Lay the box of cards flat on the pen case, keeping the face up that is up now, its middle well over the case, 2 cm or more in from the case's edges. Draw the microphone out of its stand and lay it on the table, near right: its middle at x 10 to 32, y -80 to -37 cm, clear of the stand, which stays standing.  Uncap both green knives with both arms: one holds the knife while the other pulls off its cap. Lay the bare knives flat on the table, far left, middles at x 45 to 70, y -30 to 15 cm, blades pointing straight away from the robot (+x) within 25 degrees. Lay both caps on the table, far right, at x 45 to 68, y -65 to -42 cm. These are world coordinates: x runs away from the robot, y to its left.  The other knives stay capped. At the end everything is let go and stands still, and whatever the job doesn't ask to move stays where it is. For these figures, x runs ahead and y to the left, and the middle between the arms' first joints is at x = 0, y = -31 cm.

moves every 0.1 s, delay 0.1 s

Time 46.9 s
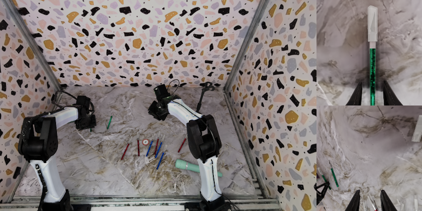C550 R496701399459585533579551466030 L406720393492595531597500524031

L501502499
L501502499
L500502499
L500502499
L500502499499500500470
L500502499500499500470
L500502498499499500489
L501502498499500500494
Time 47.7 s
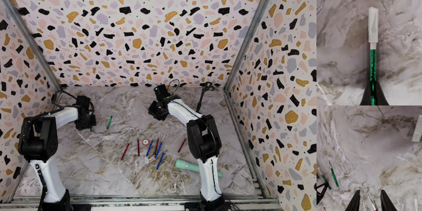C550 R496701399459585533579551466030 L405720393492595531597500524007

L501502498499500500494
L501502498499500500494
L503487497
L504472497
L506458497
L506459498
L518458497503504496494
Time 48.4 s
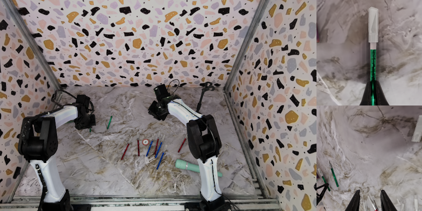C550 R496701399459585533579551466030 L405717392492596527597502524007

L531459493503508493494
L536461493504510492494
L543464492504512490494
L546468491505514490494
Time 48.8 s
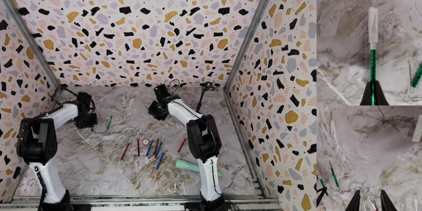C550 R496701399459585533579551466030 L412713389498597526598497518007

L549472488504515489494
L551475486503515488494
L552476486503515488494
L551476485503515488494
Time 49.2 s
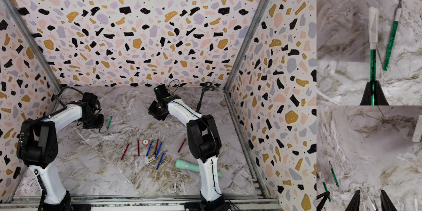C550 R496701399459585533579551466030 L427711385513596524599486504007

L551475484504516487494
L552473485504516487494
L552473487505515486494
R491497493500499505505 L553473488505515486494
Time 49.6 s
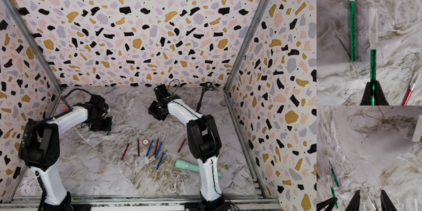C550 R496701399459585533579551466030 L441710380526595519597476490007

R482494485499498511500 L553473487505515486494
R476492480499497514500 L550472488505515486494
R479487482501497514500 L538473492505512489494
R479476488504497514500 L533474494505510489494
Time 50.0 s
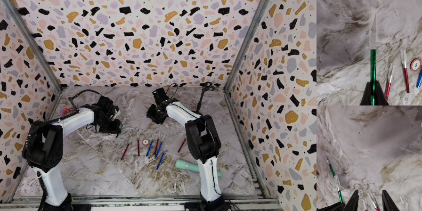C550 R491705394454584528576554464034 L454709375537592514591466478007

R481472492505498514500 L530475496505509490494
R482473492505498514500 L530476497506508491494
R484478491504498512500 L529477497506508492494
R487480492503498511500 L526477498505507492494
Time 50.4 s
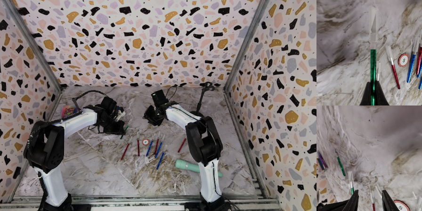C550 R487702391446579528571561466034 L460708373543589511588461473007

R488480494504498510500 L522478499505506493494
R490480495504499509500 L519479500505505493494
R491480494504499508500 L519479501505505493494
R491480494504498508500 L520479501505506493494
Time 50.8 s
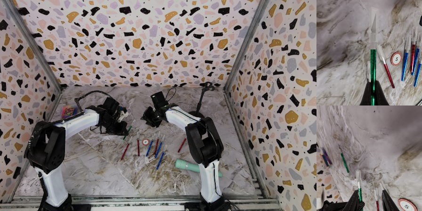C550 R484702390442576528568565466034 L463708372546588510586459470007

R491480494504498508500 L520480500505506494494
R493481496504498507500 L517481501505505495494
R495482497503499505500 L515481503505504495494
R497483497503499505500 L512481504505503495494
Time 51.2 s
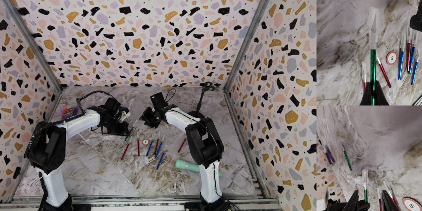C550 R483701389439574528566567467034 L465707371548587509584457468007

R498483498503499504500 L511482504505503496494
R498483498504499504500 L511482504505502496494
R498483498504499504500 L510482504505502496494
R498486498503499503500 L509483504504502496494
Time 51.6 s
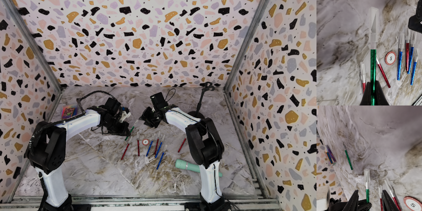C550 R482699389438573528565568468034 L466706371549587509583456467007

R499491499502499502500 L507484504504501497494
R499498500 L504488503503501498494
R500502499 L502492501
R500503499 L500494500
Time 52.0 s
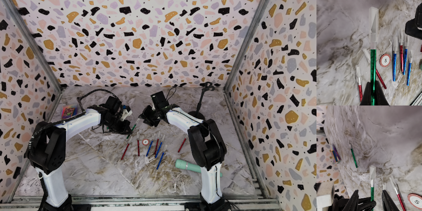C550 R482696389436571529564571469034 L468704372551585510582455465007

R501503500 L499495500
R500502500 L499497500
hold
hold
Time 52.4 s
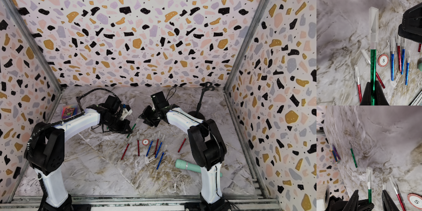C550 R482696388436571529564571469034 L468702373552585512582455464007

hold
L499502499
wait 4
R494506503
R490510505
R489511506
R489513508500501500494
R491512510500502500494
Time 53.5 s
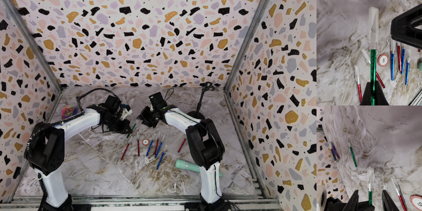C550 R479698388435571527565570470032 L468702372552585511582455464007

R492510511
R492509511
R493509510
R493509510
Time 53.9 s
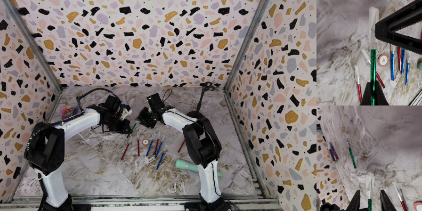C550 R477701389435571527565570470029 L468702372552585511582455464007

R493510510
R495508510
R497506508
R499504508
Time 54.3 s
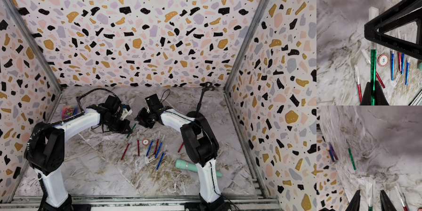C550 R475702390435571527565570470029 L468702372552585511582455464007

R499504507
R499504507
R500504507
R500504506
R500503503
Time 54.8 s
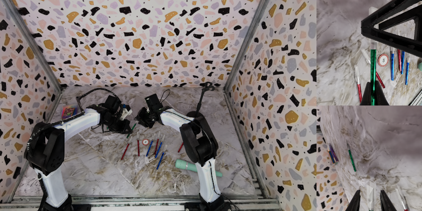C550 R475703391436571529564571470029 L468702372552585511582455464007

R500501502
hold
hold
hold
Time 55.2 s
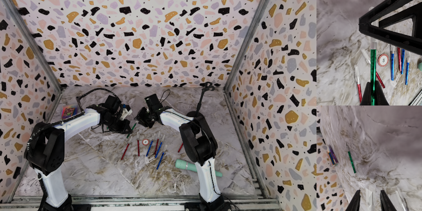C550 R475703391436571529564570469029 L468702372552585511582455464007

hold
hold
R501501500500500500471
R501501500500500500471
R500500500500500500489
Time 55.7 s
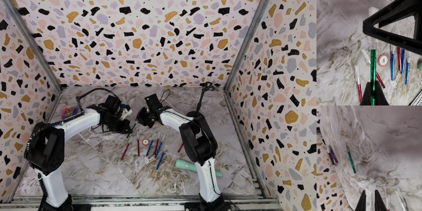C550 R475703391436571529564570469011 L468702372552585511582455464007

R500500500500500500489
R500500500500500500489
R504497508502501500490
R507494516504502499490
R511490525507503499490
R513487529509504498490
R515486531509504498490 L501501496
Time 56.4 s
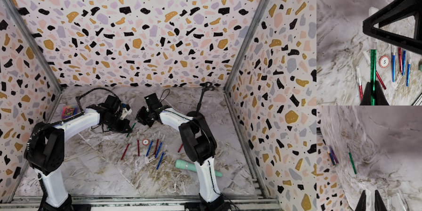C550 R475702394436571530564571470011 L468702374552584514582456463007

R517486532509505498490 L501502493497501500494
R517488532510506498490 L500503491496501500494
R519488533510507498490 L500503489495501501494
R520487535511507498490 L500503489495501501494
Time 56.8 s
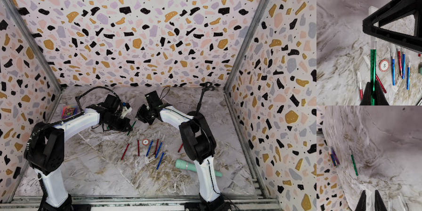C550 R475701395436571530565571472011 L468702376552584517582456463007

R521486537511508498490 L500503489495501501494
R520485535511508498490 L500503490496501501495
R510484524509504499490
R505489515507501499490 L500498507503500499494
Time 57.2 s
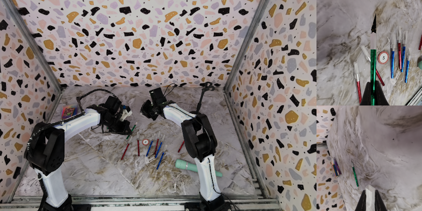C550 R482699406441569542564572471011 L468703370551586508582455465007

R503494508505500499490 L500497510504499499494
R503499505503500498490 L501497510504499499494
R502500503 L502497509504500499494
R502501502 L501497508504500499494
